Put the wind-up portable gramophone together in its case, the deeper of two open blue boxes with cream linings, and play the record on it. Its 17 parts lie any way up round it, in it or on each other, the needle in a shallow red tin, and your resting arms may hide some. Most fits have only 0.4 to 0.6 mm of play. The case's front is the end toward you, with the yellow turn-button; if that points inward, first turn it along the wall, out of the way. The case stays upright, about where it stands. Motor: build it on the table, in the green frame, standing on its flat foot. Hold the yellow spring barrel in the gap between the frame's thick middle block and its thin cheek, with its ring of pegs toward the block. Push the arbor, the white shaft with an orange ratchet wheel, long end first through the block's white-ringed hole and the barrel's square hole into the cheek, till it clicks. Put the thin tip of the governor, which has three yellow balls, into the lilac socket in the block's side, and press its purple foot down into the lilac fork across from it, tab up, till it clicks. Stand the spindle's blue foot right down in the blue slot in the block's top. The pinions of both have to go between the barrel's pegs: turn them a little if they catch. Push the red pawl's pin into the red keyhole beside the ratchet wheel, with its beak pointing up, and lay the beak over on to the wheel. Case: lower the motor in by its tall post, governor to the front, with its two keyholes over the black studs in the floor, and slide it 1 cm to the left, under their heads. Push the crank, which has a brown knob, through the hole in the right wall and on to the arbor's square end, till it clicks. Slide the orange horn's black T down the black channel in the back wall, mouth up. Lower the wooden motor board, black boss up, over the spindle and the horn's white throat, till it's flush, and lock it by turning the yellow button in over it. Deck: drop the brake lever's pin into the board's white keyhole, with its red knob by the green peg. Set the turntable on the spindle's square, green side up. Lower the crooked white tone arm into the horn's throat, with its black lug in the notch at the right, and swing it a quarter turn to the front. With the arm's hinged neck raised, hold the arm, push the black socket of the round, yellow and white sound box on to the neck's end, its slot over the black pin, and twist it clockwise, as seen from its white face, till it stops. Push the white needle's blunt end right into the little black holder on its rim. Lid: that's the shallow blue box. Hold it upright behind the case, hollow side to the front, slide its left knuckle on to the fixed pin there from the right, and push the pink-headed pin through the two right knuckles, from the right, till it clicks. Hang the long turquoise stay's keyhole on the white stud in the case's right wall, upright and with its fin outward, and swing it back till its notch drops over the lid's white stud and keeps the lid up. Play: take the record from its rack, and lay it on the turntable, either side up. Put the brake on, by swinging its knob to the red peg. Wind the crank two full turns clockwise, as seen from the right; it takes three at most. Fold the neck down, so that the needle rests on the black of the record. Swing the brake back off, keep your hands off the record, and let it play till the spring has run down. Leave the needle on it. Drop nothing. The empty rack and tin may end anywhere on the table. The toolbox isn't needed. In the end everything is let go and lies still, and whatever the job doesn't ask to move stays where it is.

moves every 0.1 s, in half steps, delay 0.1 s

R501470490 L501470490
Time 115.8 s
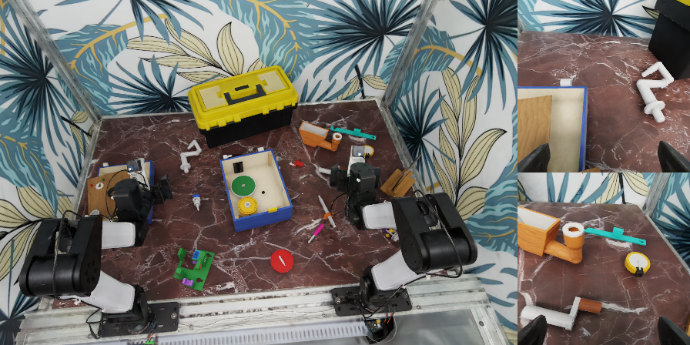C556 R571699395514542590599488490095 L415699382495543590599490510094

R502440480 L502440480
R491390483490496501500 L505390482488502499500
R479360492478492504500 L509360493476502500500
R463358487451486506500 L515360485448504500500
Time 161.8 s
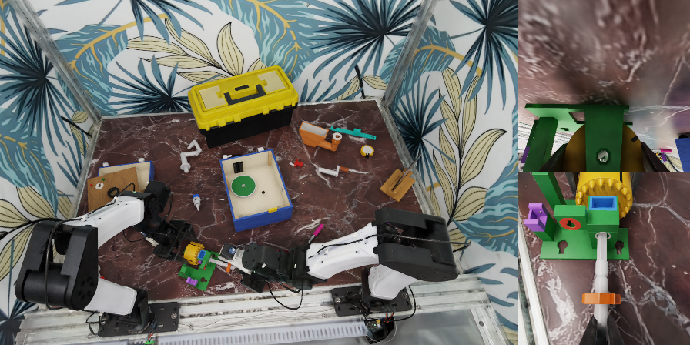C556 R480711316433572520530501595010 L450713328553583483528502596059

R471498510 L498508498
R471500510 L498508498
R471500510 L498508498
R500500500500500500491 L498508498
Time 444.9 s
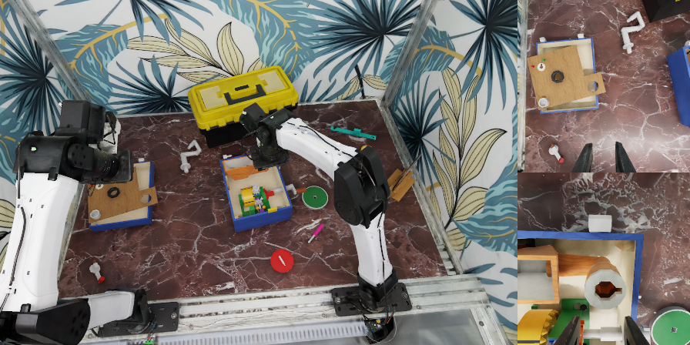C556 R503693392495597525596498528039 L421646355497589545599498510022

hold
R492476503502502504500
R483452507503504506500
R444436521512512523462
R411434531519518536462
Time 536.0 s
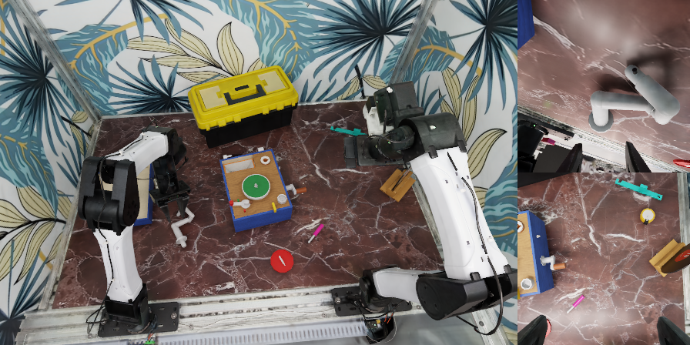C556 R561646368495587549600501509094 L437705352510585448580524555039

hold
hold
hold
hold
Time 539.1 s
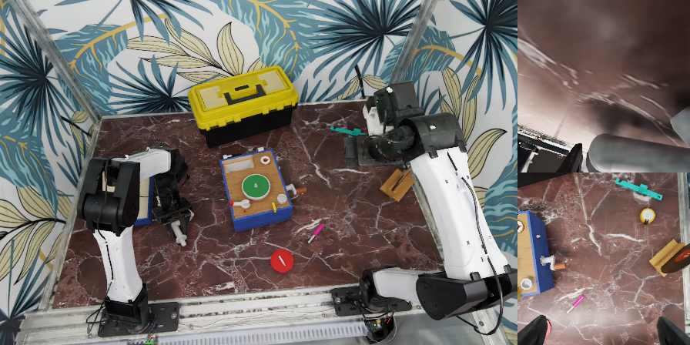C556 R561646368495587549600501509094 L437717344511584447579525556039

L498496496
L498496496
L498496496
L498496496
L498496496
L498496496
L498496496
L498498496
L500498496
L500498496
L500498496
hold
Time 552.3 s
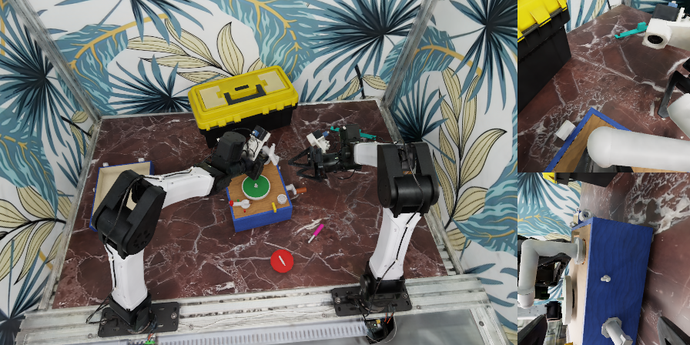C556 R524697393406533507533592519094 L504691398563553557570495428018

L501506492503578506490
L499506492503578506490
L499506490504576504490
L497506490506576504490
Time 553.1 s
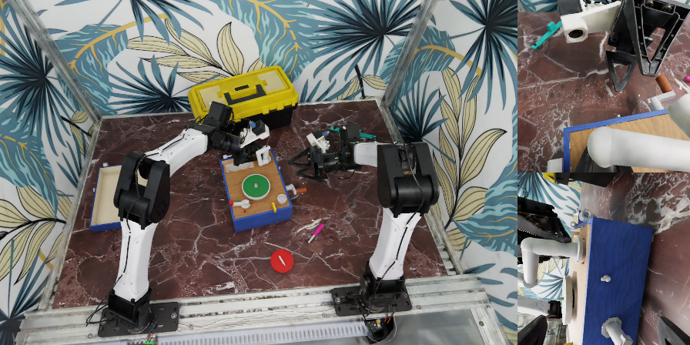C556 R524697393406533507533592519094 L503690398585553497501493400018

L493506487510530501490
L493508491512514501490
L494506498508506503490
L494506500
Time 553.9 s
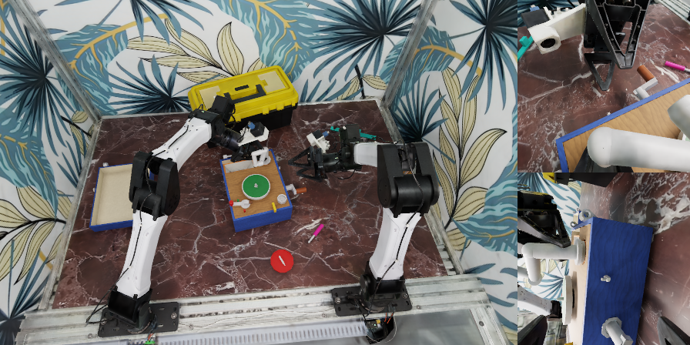C556 R524697393406533507533592519094 L503690397584552485482499402018

L496506502
L496506502
R513506515501508488500 L498504500498498502514
R524510528500516474500 L500502500500500500514
R550514548500528456500 L500502500500500500512
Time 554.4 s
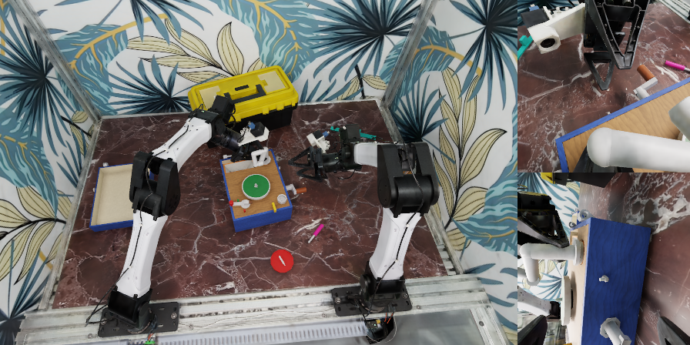C556 R525698393407535508536592518094 L503691396583554484483497402025

R571514562499536440500 L505490506505500492500
R591516564498544432500 L495480510507500493500
R605518561498546428500 L481472512507500493500
R616522554498550428470 L466442517513502491500
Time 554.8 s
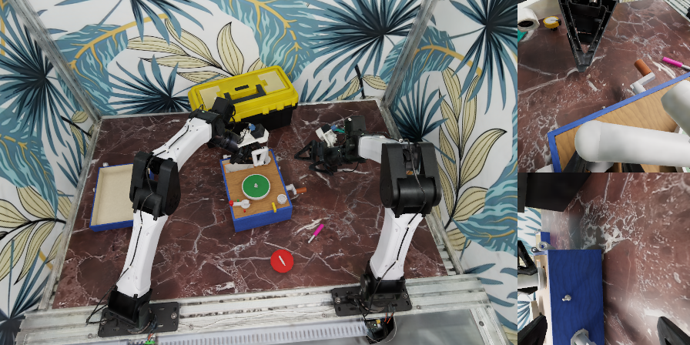C556 R534703403422558521561579510094 L502692396582555483483495402031

R626526553498552426470 L454412522519502490500
R637520547498556426484 L472362526536502483500
R645506546502556426500 L494328522548504478500
R653492541504558428500 L509296509558506475500
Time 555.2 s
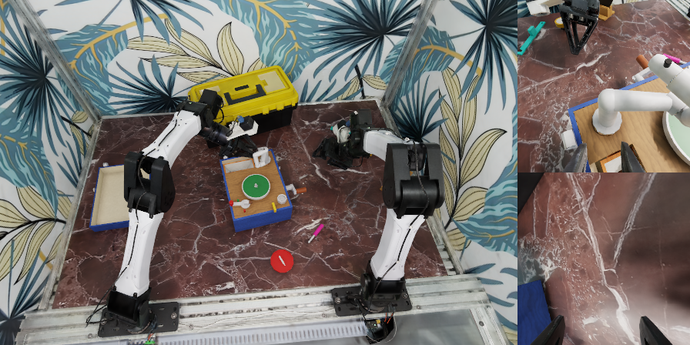C556 R551709411453581535585553491064 L494686399582556487486498401031

R658482535506560428500 L514258501569506472500
R660468527508560428500 L510262505555490468500
R661456521510562429500 L505290508537476465500
R633452513509552441500 L500376506503464464500
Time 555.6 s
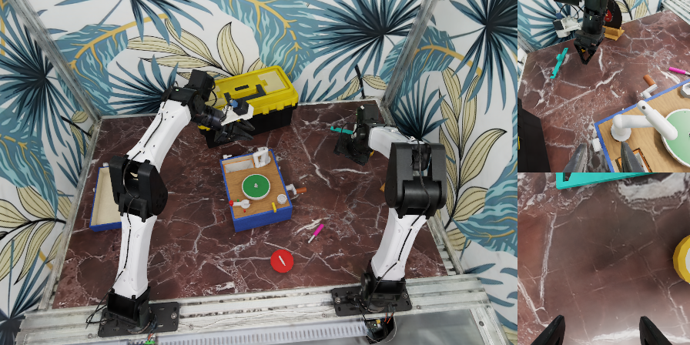C556 R572710416492590543592523468064 L493665400585552498489515402031

R610450505508544452500 L497448510479460462500
R570458500507528468500 L490496499467456461500
R542466498506518478500 L483504491465456457500
R524470496505510486500 L477488464468456453500
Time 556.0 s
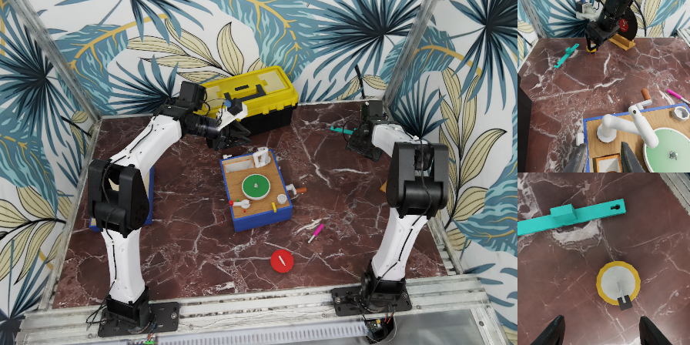C556 R586707418519588544588505453064 L490671395588547506512490401031

R516472497505508490500 L476464450476458450500
R512472499505506492500 L482436456492466453500
R510474499504506494500 L490420471505476458500
R508474499504504496500 L502404500521488468500
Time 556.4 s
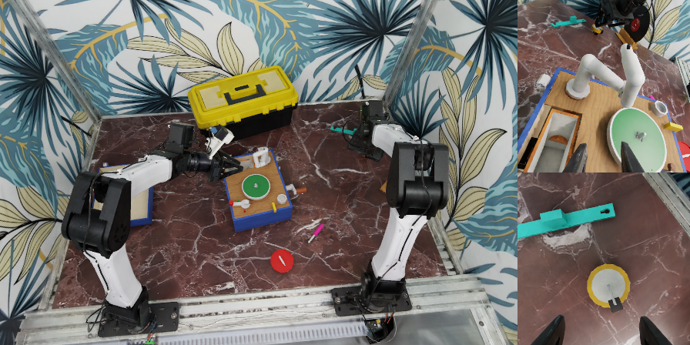C556 R588707417523587543587502451064 L484684383590540514532457416031

R504476500 L507402513528496474500
R502484502 L509406517532500481500
R500494502 L507414509531504485500
L506418504531504487500
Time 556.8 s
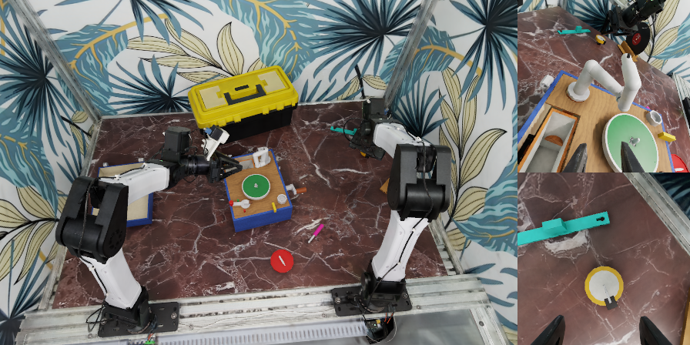C556 R589703417525586545586502449064 L484682383592535519535453419031

L506420504531504487500
L506428504529506488500
L506446504523506490500
L506472504517504493500
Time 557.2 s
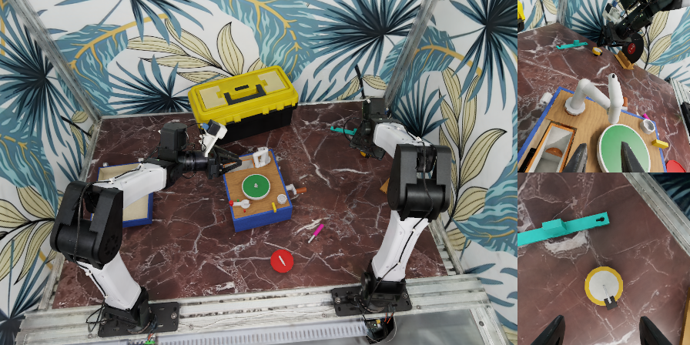C556 R589703417525586545586502449064 L484675383593530521533458415031

L503486506510502497500
L502492504506500499500
hold
hold
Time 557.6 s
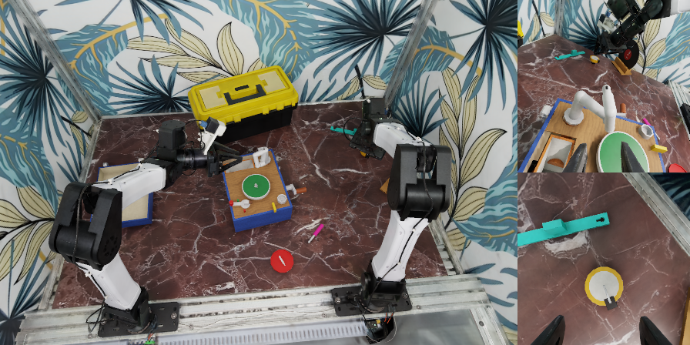C556 R589703417525586545586502449064 L484672384594526521530462413031

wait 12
R507520509
R513534517
R516546523
R516538519
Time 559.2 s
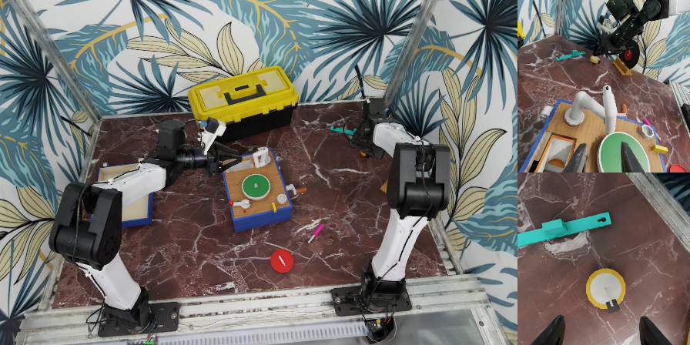C556 R589705418524586544586502449064 L484672384594526522531462413031

R515530517
R512520519
R512520521
R512524519
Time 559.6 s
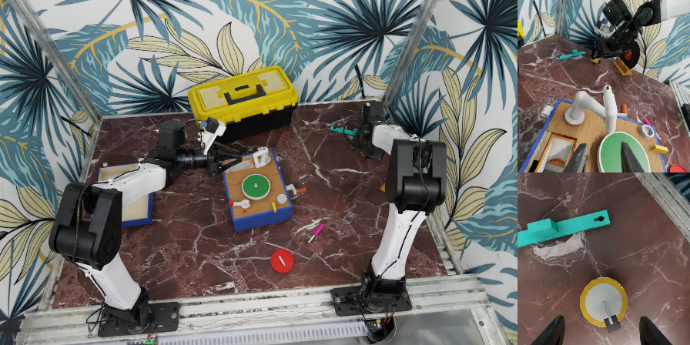C556 R590710420524587544586502449064 L484672384594526522531462413031

R511518513
R511516511
R511516513
R513520515
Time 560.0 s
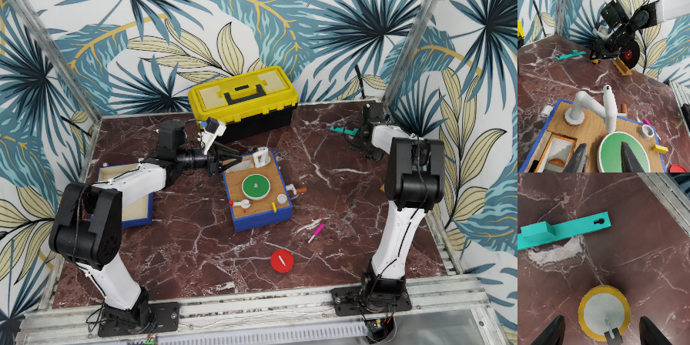C556 R591712422524587544586502449064 L484672384594526522531462413031

R511522513
R509518507
R508512505
R508508505
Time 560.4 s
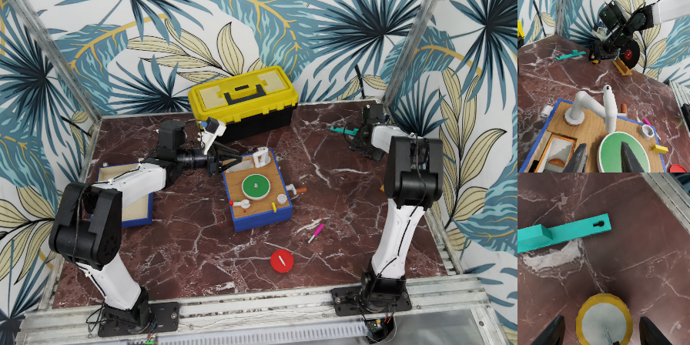C556 R592714423524586544586503449064 L484672384594526522531462413031

R508508505
R508508503
R506508502
R504506500
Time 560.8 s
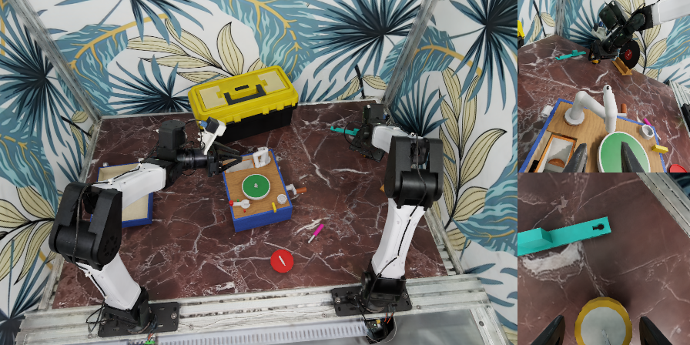C556 R593714423524586545586502449064 L484672384594526522531462413031

R500504500
hold
hold
R500502498498500498479
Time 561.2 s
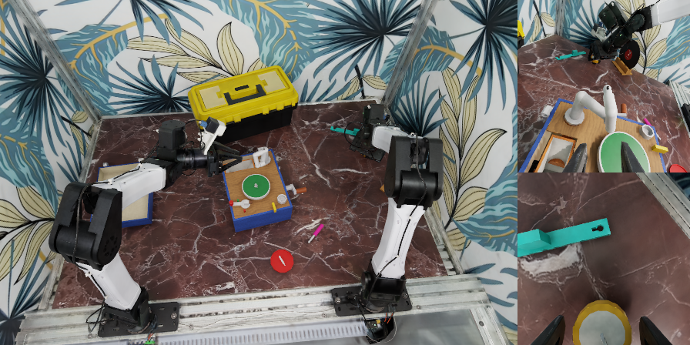C556 R593715424524586545586502449064 L484672384594526522531462413031

R500502498498500498479
R500502498498500500489
hold
hold
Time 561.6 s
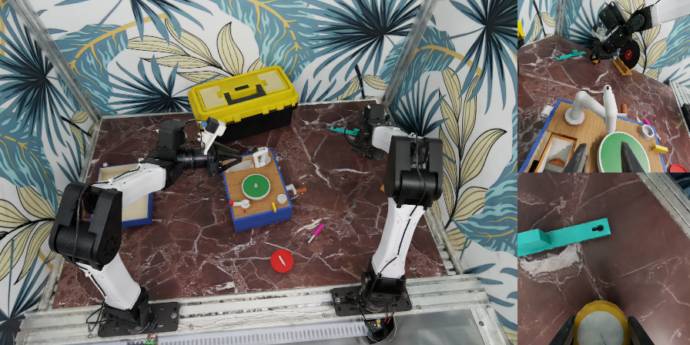C556 R593715423524586545586502449044 L484672384594526522531462413031

hold
R500502498500502500460
R500502498500502500460
R500502498498502500460
R500502498498500500460
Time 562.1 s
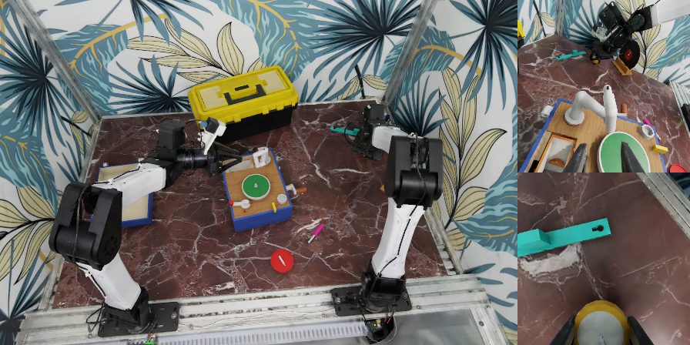C556 R593715424524586545586502449043 L484672384594526522531462413031

R500500498500500500460
hold
hold
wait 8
R498502496
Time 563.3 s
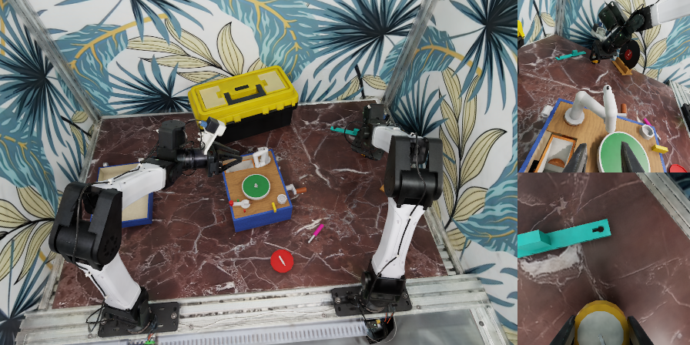C556 R593715424524586545586502449043 L484672384594526522531462413031

R498484496
R498464496
R455450508510500521490 L500502500
R414436521521498542490
R371426533533496565490
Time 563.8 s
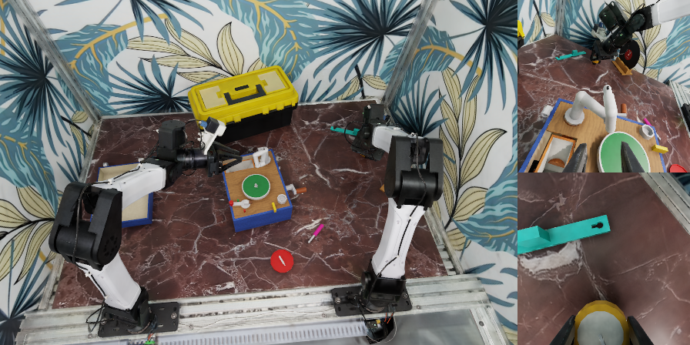C556 R592714423522587545586505449043 L484672384594526522531462413031

R336422539539492582490
R317418533539488592490
R313412529536484597490
R314398515530480599490
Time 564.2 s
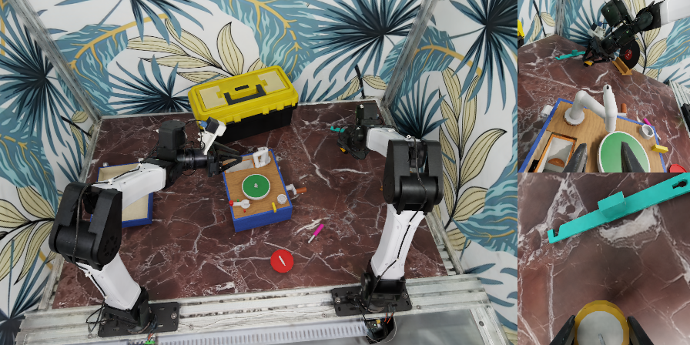C556 R571710425491583554579539452043 L484672384594527522531462413031

R315384503528476601490
R319368483522470600490
R320360467518464600490
R330354446510456597490
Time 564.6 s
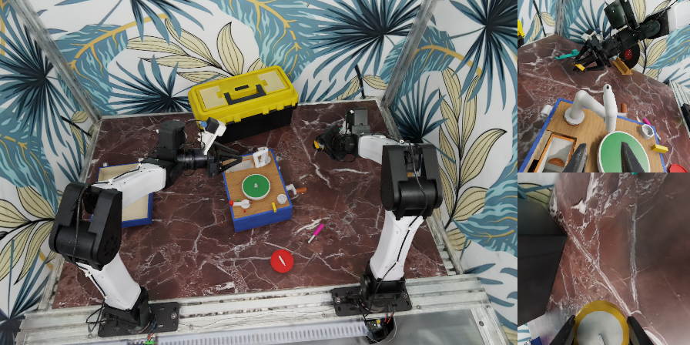C556 R546703422453567557556573460043 L484672384594527522531462413031

R340350426504450595490
R356350402497442588490
R367350385493434584490
R399366393496440568490
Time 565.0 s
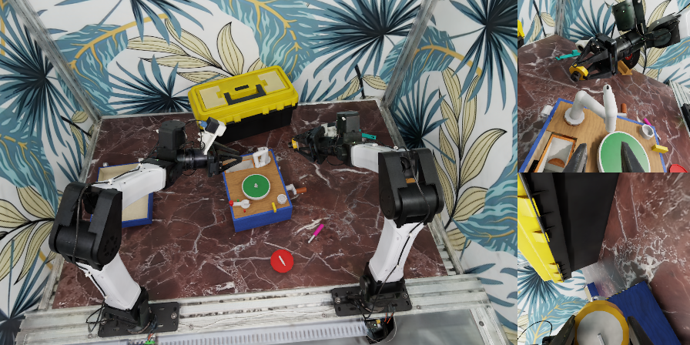C556 R524691411420542542527589464043 L484672384594526522531462413031

R425386409500448554490
R457412440503464534490
R475428466508476523490
R484440479511484515490
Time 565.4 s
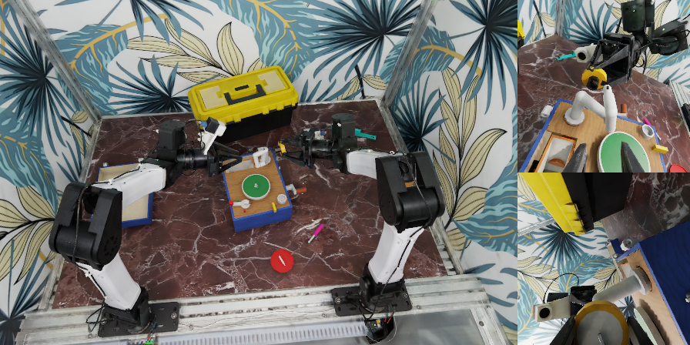C556 R514682400406523524513591461043 L484672384594526522531462413031

R487446485513488511490
R489450487513490509490
R489452487513490507490
R491460489514492505490
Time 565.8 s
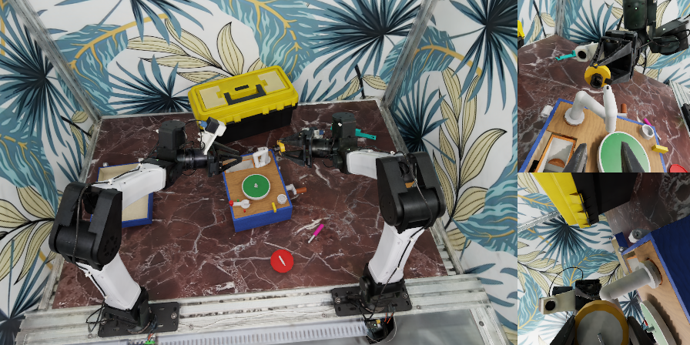C556 R513679399404520521511592462043 L484672384594526522531462413031

R493474493510494505490
R496488500506496502490
R500498504
R500500504
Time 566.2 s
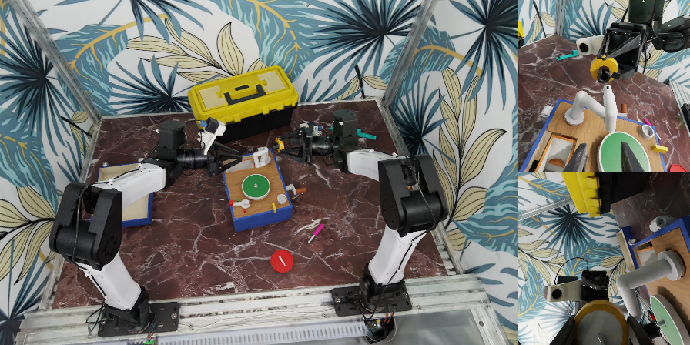C556 R512674398403516519510594467043 L484672384594526522531462413031

R500502506
R500502506
R500502506
R500504504
R502506504
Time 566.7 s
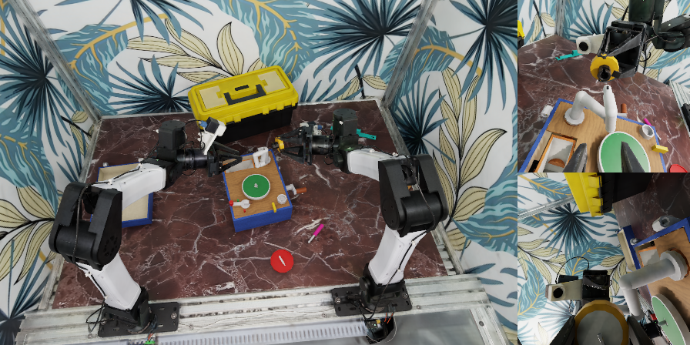C556 R512674398403516518509594468043 L484672384594526522531462413031

R502508502
R502508502
R500508502
R502508502
R500508502
R502508502
R500506502
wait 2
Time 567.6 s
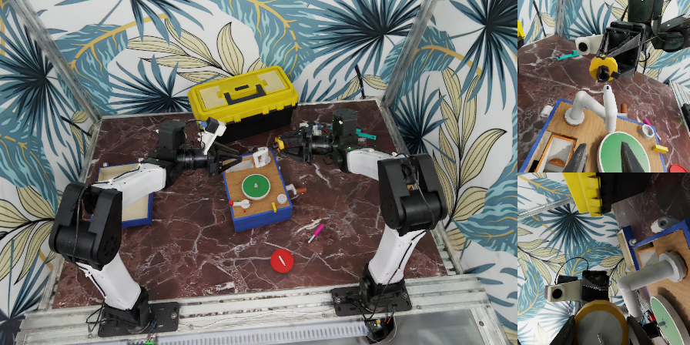C556 R512674398403516518510594468043 L484672384594526522531462413031

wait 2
L524506502500492500500
L544508504500486500500
L544508506500484500500
L543502510502484498500
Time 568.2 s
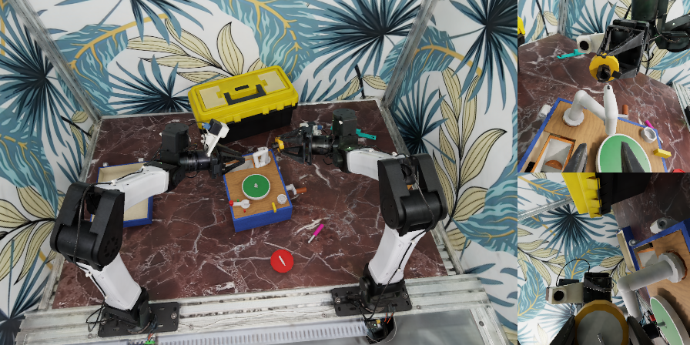C556 R512674398403516519510594467043 L488674383593527524533462414031

L533500519502482498500
L528504520502482498500
L525506516502486498500
L521510514500490500500
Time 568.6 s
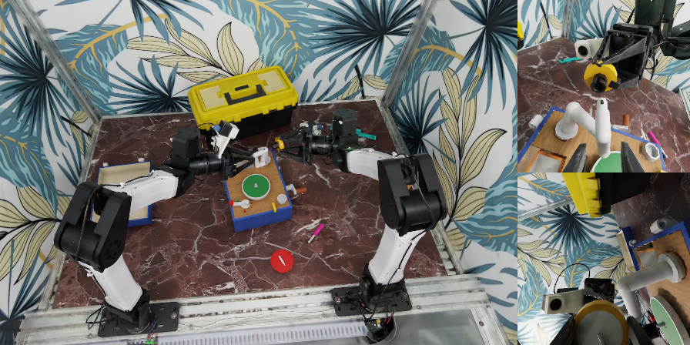C556 R512674398403516519510594467043 L493673384592526530538462416031

L517510515500492500500
L517508515500494500500
L519504516
L521500516
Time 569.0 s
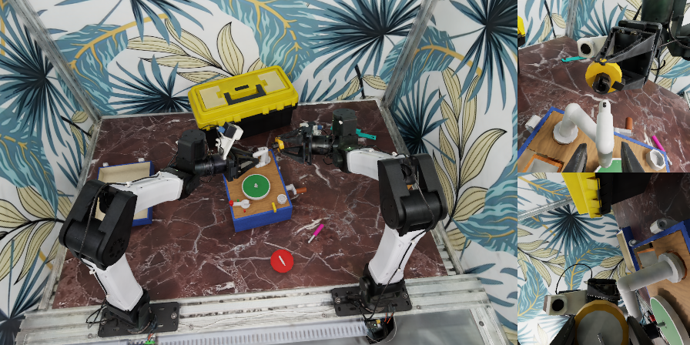C556 R512674398403516519510594467043 L496676385591527532541461417031

L521494516
L517486515506498499500
L513482515506498499500
L509482515506498499500
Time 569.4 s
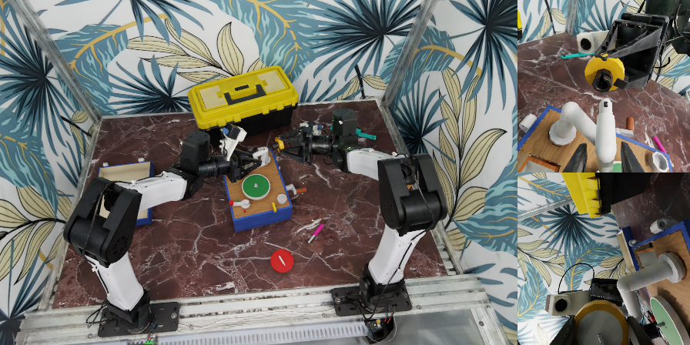C556 R512674398403516519510594467043 L497678385590528532541461418031

L509484515506498499500
L507486513506498499500
L507486511
L507488509
